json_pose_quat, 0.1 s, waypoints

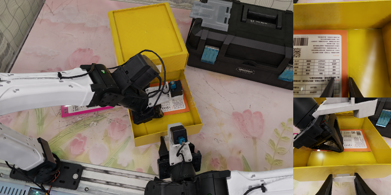R 110 -32 125, 85 33 -40, 36 -93 0, 38. L 198 11 101, 19 -54 -82, -94 -33 -1, 25. Camera -107 0 744, 47 7 -88, 16 -99 1
{"right": {"position": [0.110, -0.032, 0.125], "rotation": [0.102, -0.823, -0.152, -0.538], "gripper": 0.038}, "left": {"position": [0.198, 0.011, 0.101], "rotation": [0.171, 0.778, -0.553, 0.245], "gripper": 0.025}}

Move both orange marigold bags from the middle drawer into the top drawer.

{"right": {"position": [0.109, -0.034, 0.120], "rotation": [0.098, -0.828, -0.160, -0.528], "gripper": 0.027}, "left": {"position": [0.196, 0.013, 0.099], "rotation": [0.169, 0.780, -0.555, 0.236], "gripper": 0.013}}
